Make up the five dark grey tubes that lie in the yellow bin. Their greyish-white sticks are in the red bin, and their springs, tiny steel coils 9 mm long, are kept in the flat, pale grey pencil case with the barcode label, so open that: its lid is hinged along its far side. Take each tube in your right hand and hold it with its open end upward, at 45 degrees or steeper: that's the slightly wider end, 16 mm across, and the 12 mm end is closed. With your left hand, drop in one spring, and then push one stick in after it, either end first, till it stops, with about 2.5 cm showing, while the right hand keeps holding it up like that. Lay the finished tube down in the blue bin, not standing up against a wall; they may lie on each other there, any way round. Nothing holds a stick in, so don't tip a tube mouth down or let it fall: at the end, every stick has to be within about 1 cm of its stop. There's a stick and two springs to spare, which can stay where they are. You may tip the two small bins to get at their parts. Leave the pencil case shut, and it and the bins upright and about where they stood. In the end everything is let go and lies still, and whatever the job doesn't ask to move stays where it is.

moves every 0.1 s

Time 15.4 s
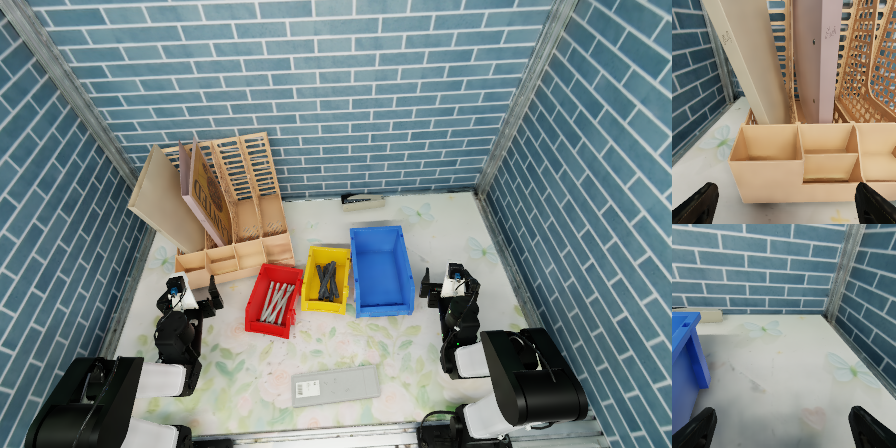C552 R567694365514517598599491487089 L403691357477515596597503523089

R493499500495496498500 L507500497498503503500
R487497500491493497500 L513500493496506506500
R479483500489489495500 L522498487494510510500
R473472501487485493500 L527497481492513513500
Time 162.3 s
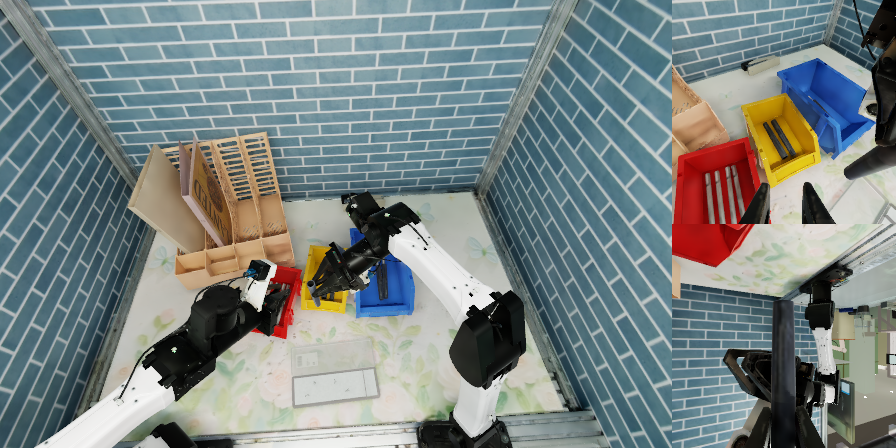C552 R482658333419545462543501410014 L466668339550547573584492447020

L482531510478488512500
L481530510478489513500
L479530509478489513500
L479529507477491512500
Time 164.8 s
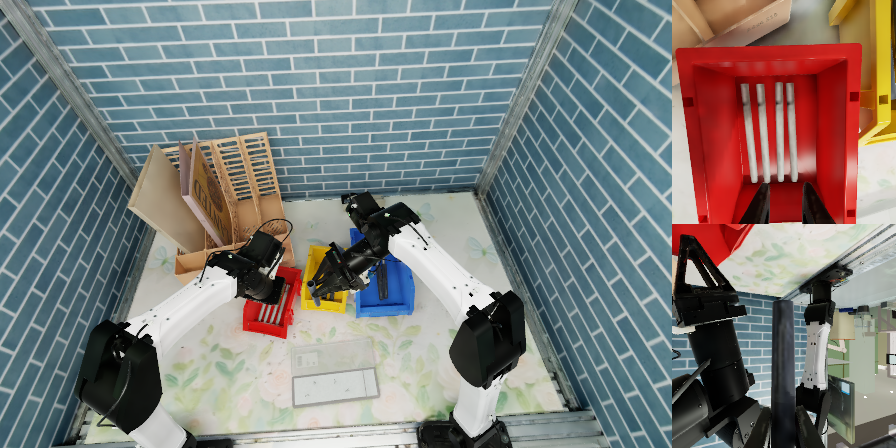C552 R482658333419545462543501410014 L453700351507596526597500476020

L494499497497498502500
L495500497498499502500
L497501498
hold
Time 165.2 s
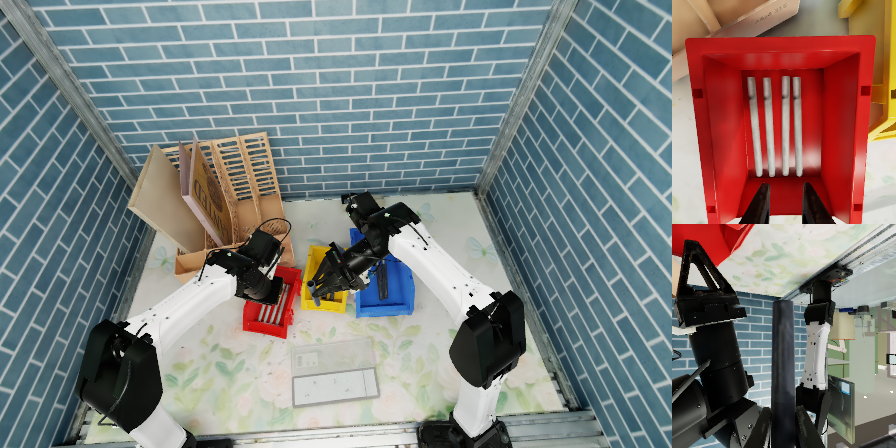C552 R482658333419545462543501410014 L451700350505597524597501477020

hold
hold
hold
L500501509501500502500
L499503517502499504500
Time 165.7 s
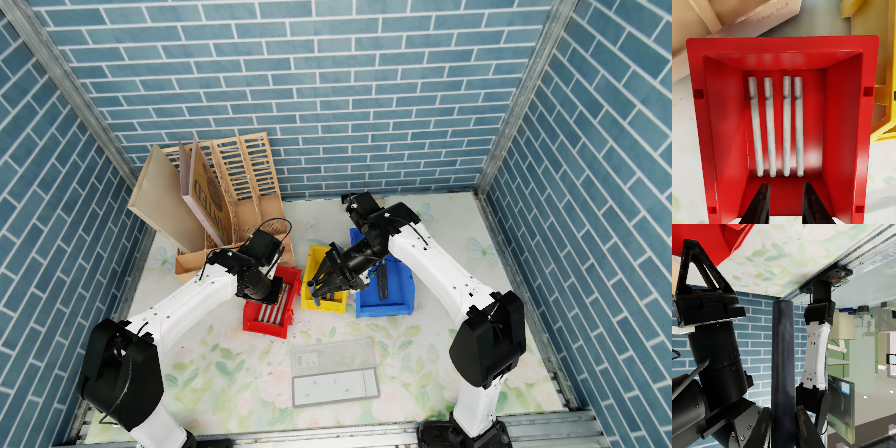C552 R482658333419545462543501410014 L451700351504597524597502477020

L500508530502499507495
L500513537503499509495
L500512533503499509500
L499516528503499507500
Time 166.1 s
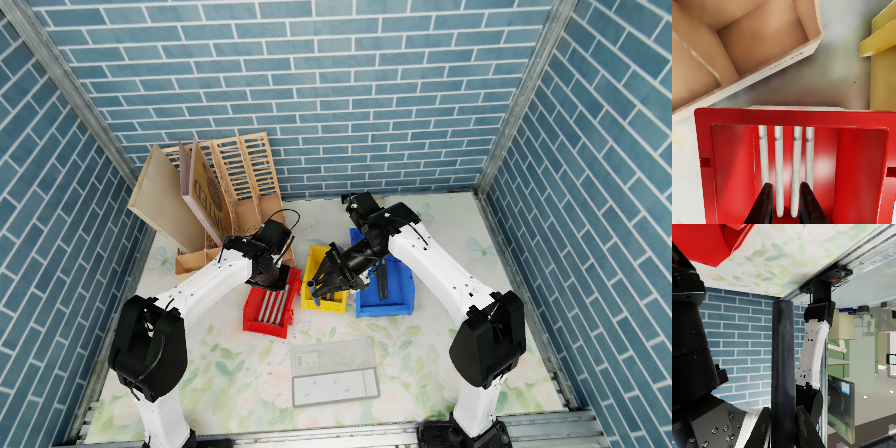C552 R482658333419545462543501410014 L452704361497597525597509479015

L499516524504500505500
L501515522504500503500
L500516516504501502500
L500515510503501501500
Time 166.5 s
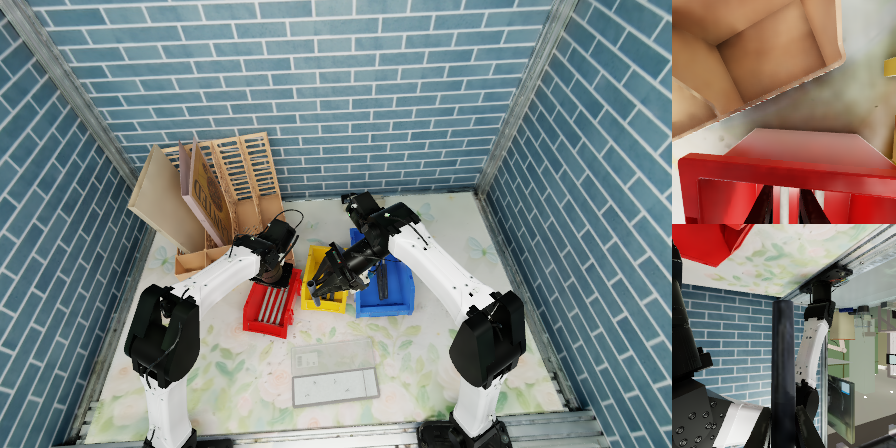C552 R482658333419545462543501410014 L452710367492596526597513481015

L499513505
L497516501
L496518498
L497517498
